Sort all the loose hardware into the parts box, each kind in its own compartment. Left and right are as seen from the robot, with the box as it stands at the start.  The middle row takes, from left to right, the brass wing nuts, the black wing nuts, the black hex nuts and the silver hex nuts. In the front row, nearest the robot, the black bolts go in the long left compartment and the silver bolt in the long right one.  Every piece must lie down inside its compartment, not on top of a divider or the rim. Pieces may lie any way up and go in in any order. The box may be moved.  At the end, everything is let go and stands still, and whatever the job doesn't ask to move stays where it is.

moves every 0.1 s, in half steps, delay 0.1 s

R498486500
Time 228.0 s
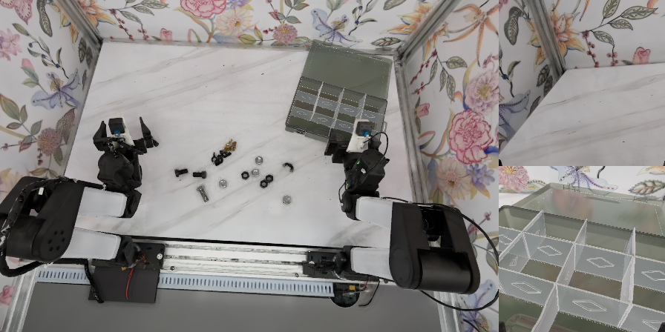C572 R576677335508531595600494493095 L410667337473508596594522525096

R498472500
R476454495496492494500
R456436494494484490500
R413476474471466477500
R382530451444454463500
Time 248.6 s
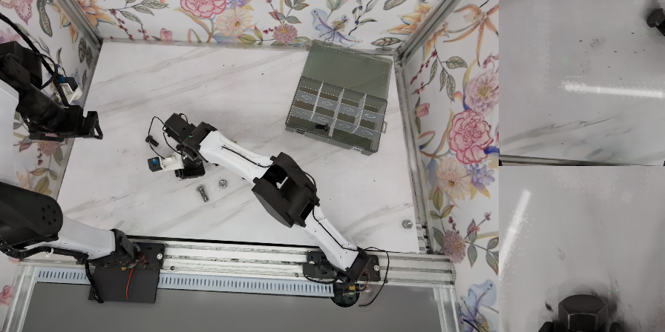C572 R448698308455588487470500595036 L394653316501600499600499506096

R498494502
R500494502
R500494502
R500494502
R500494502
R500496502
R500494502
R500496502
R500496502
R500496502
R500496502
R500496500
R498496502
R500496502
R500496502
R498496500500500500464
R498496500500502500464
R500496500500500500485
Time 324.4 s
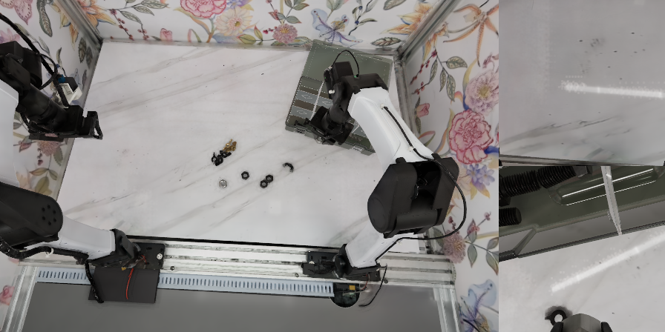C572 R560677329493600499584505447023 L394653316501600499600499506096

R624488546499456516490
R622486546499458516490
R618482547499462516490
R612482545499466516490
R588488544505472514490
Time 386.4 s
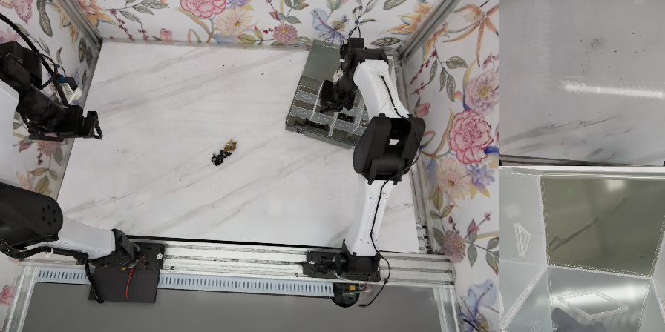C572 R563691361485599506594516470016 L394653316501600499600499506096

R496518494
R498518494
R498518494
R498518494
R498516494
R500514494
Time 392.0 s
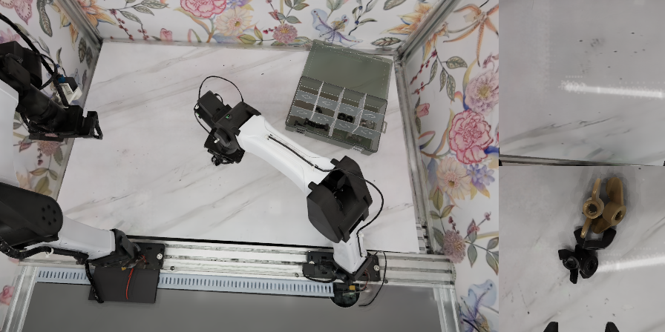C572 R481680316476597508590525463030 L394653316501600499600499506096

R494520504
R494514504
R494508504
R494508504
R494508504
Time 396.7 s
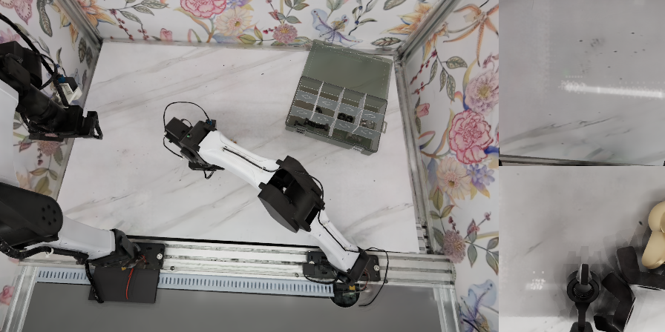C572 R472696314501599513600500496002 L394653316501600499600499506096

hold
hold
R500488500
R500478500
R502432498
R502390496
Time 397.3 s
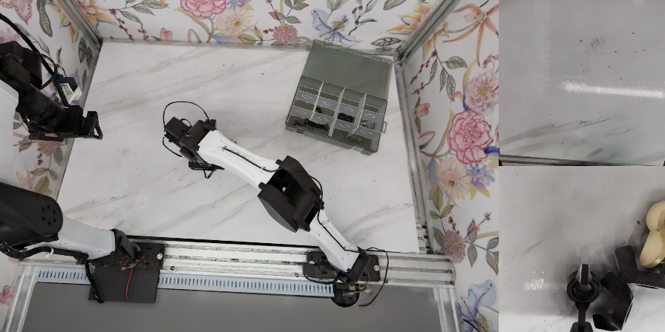C572 R473695314501599513600499496002 L394653316501600499600499506096

R520366503500510504498
R544368508498518504498
R585408524494540508498
R616432547493560516498
R641444564493574522498
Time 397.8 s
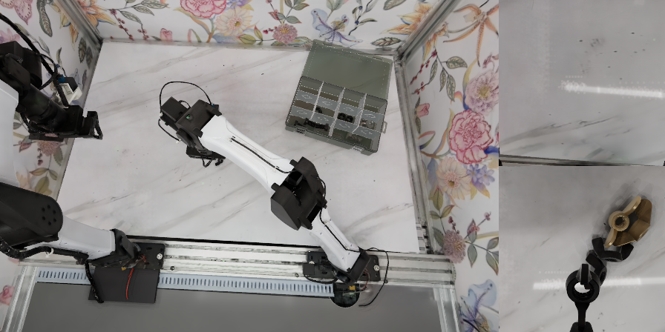C572 R481679318502599511598500482002 L394653316501600499600499506096

R644450573497580526498
R634456576501580528498
R627462570501578528498
R625466568501576528498
R627464568501576528498
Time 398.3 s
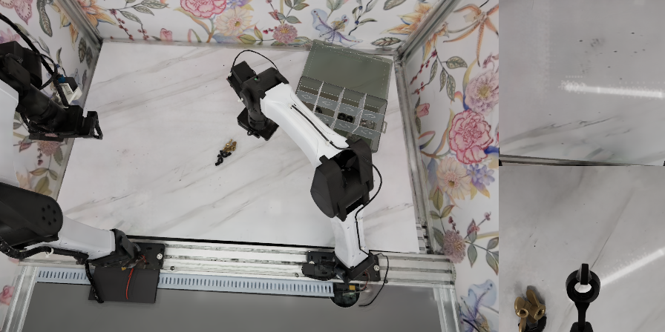C572 R514677334500600505575504434002 L394653316501600499600499506096

R629464568501576526498
R629462566501576526498
R625462566501576524498
R623464572501576524498
R611480569501566522498
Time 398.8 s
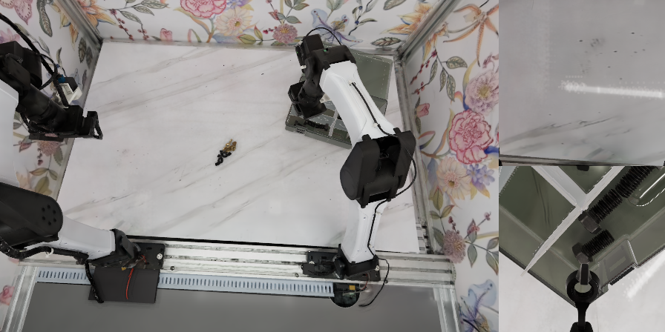C572 R544673351492599510530512405002 L394653316501600499600499506096

R599498562499558520498
R562520545501538516498
R534532540505524512498
R505552524506510510498
R495568518506504508498
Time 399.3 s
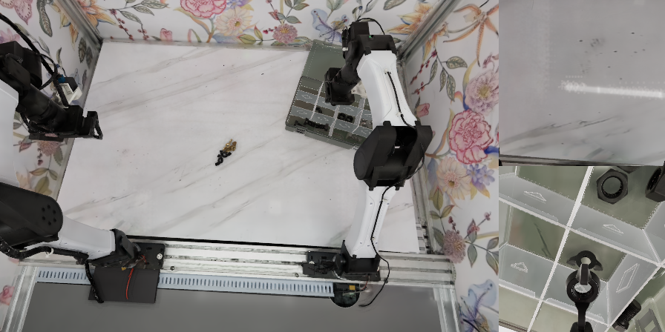C572 R561678361489599512503512401002 L394653316501600499600499506096

R494566508502502506498
R494546510504502506498
R494522510506500506498
R494514504502500506498
R492506502
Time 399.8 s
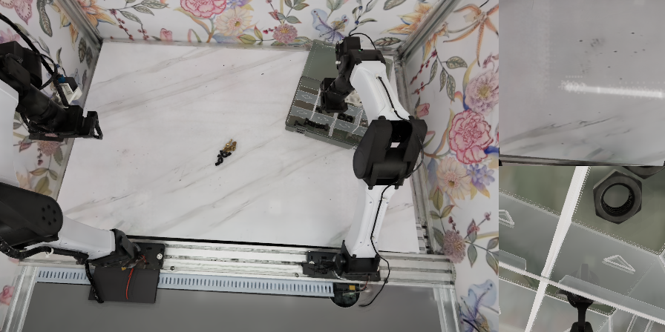C572 R561689360489599510503510401002 L394653316501600499600499506096

R492502502
R492500502502500506498
R492496502504500506499
R492496502504502506498
R494496500
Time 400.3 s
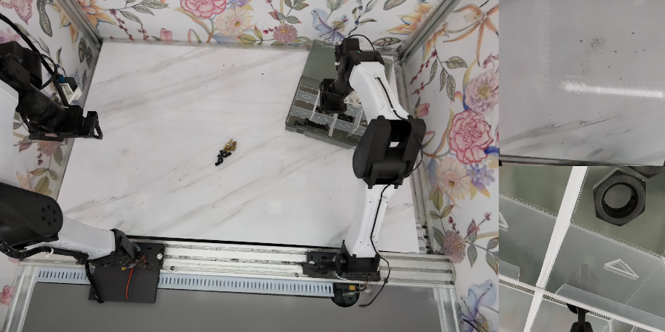C572 R561690360488599510503510401002 L394653316501600499600499506096

R496492500
R498488502
R500488502
R502488500
R502486500
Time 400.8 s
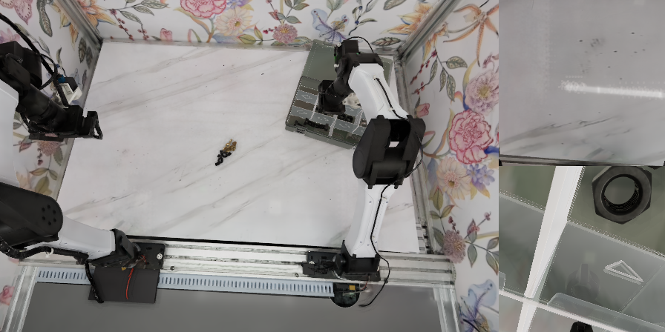C572 R560691360486599509503510401002 L394653316501600499600499506096

R502486502
R502484502
R502486502
R500490502
hold
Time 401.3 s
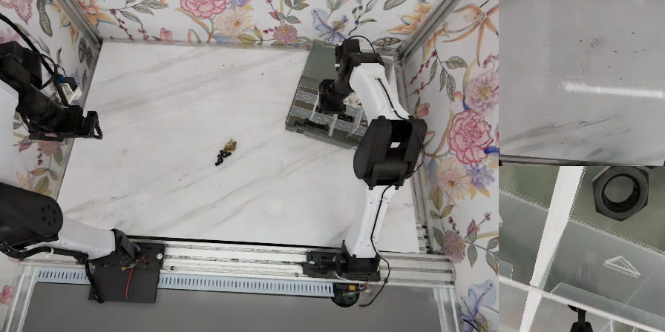C572 R560689360486598511502512401002 L394653316501600499600499506096

hold
hold
R500502500498498498514
R500502500498498498508
R500502500500498498505
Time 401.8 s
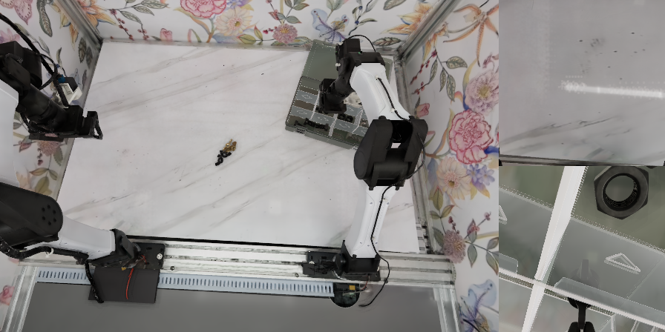C572 R560689361486598512502512401012 L394653316501600499600499506096

hold
R500506500
R502506498
R502506498
R500492498
R498480496
R496444494
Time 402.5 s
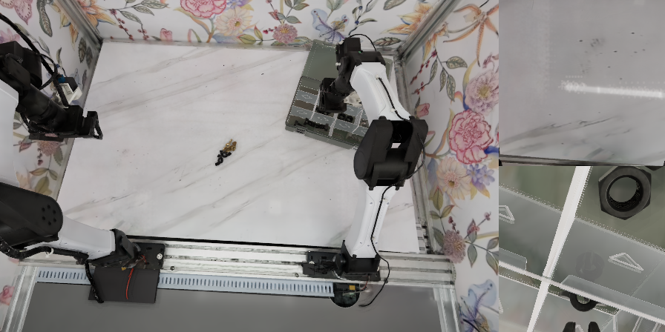C572 R560688361487598511502512401010 L394653316501600499600499506096

R492410492
R477410483500494500500
R462428468496486498500
R427464443494466494500
R399480435496448490500
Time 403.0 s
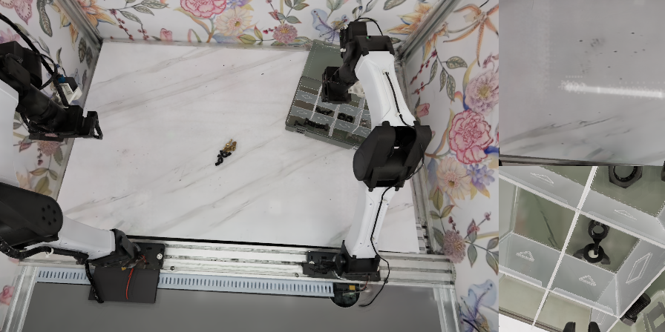C572 R556675359487598512507513401010 L394653316501600499600499506096

R372488424498434490522
R360490418498428490522
R360494416497428488512
R366496416497428488500
R372498414497428486500
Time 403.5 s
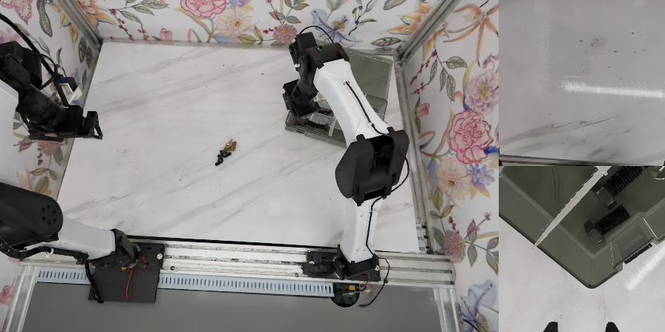C572 R527674344490599504551509414030 L394653316501600499600499506096

R374498412497428486500
R376496414497428486500
R374494418497428488500
R371508428499430488500
R371536432495432486500
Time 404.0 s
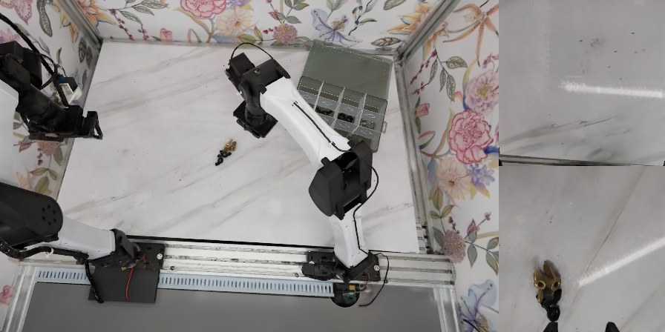C572 R498670328493600504585508448030 L394653316501600499600499506096

R393566441493444484500
R416578452493454486500
R450568466493470488500
R467552481496480492500
R482538495498488494500
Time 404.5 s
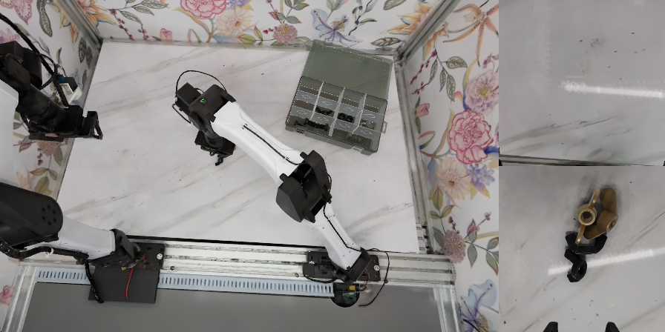C572 R479679317497600500597503475030 L394653316501600499600499506096

R490532496498492494500
R496528498498496494500
R496526498498496496500
R496526496498496496500
R496526496498496496500
R496526496496496496500
R498526496496498494500
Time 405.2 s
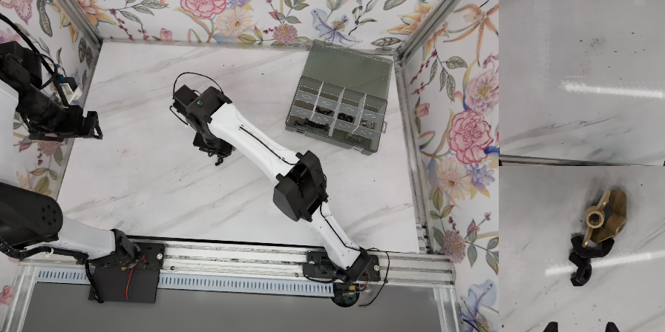C572 R479680318498600501597502477030 L394653316501600499600499506096

R500522496
R498508500
R498492500
R498490502
R500490502
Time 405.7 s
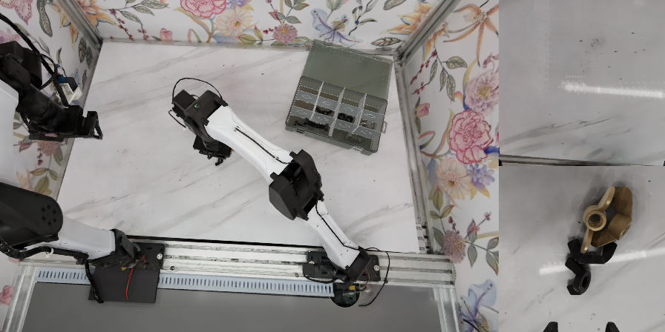C572 R478684317501600499597499477030 L394653316501600499600499506096

R500492500
R502494500
R500494500
R500494500
R500494500
hold
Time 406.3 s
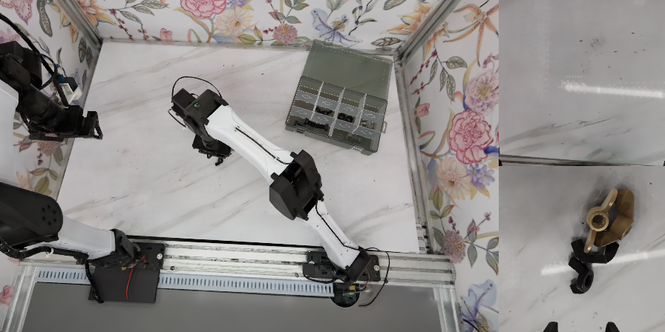C572 R478683318500600500597500477030 L394653316501600499600499506096

hold
hold
hold
hold
R494518506504500504500
R487536513506500508500
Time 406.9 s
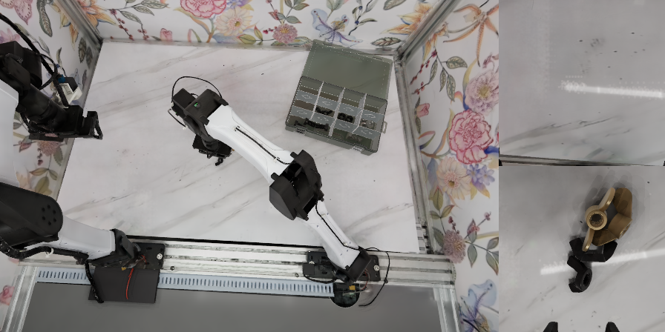C572 R478683317501600499597499477030 L394653316501600499600499506096

R490556510504500506500
R488554511506500508500
R488542511506500508500
R490536508506500508500
R492520506504500508500
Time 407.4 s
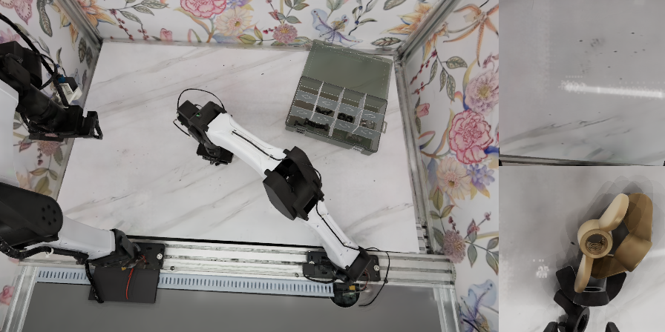C572 R479696317502600498597497477030 L394653316501600499600499506096

R496514502504500504500
R496502502
R496496504
R498496502
R498494502
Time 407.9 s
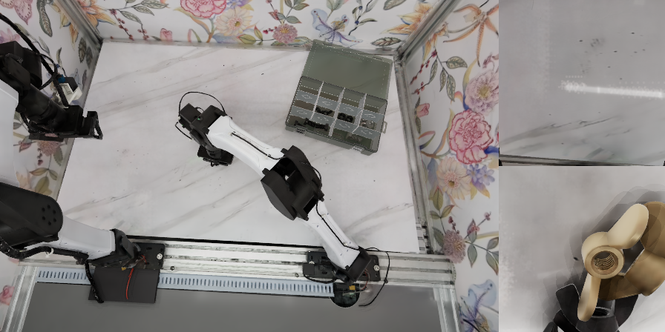C572 R479699317501600499597498477030 L394653316501600499600499506096

R498494500
R500494500
R500494500
R500494500
R498494500
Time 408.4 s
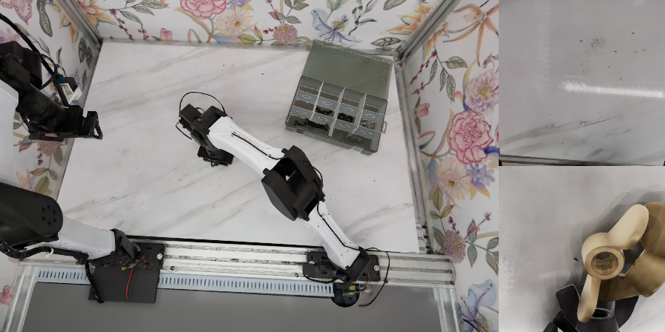C572 R479699317501600499597499477030 L394653316501600499600499506096

R498494500
R498494500
R498494500
R498494502
R500496502
hold
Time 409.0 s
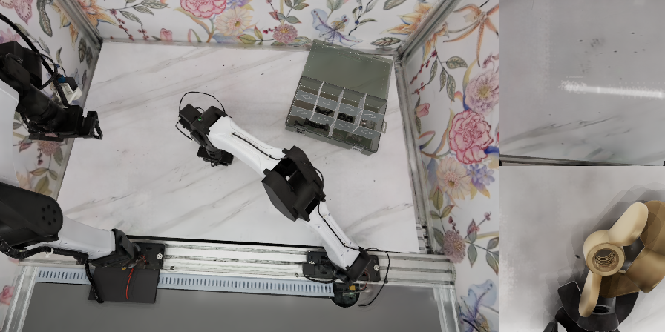C572 R479698317500600500597500478031 L394653316501600499600499506096

hold
R500500500500500500469
R500500500500500500469
R500500500498500500485
R500502500498500500485
